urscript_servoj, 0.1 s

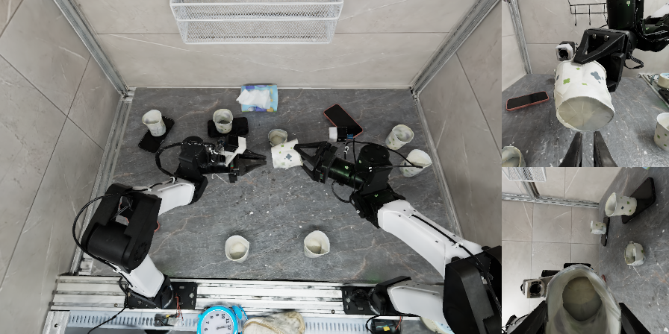R joints 19 84 40 32 -41 78, 354 -75 208, 49 85 -16, -2 -17 -98, 56. L joints -19 106 47 57 67 1, 341 29 190, 7 -100 -1, -100 -7 2, 12. Camera 23 36 842, 42 3 -91, 2 -100 -2
servoj([0.3232, 1.4662, 0.6938, 0.5540, -0.7139, 1.3536]) # right
rq_move(98) # right
servoj([-0.3328, 1.8477, 0.8217, 0.9922, 1.1759, 0.0164]) # left
rq_move(222) # left

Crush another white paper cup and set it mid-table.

servoj([0.3245, 1.4566, 0.6877, 0.5560, -0.7054, 1.3464]) # right
rq_move(110) # right
servoj([-0.3332, 1.8461, 0.8171, 0.9977, 1.1824, 0.0145]) # left
rq_move(224) # left
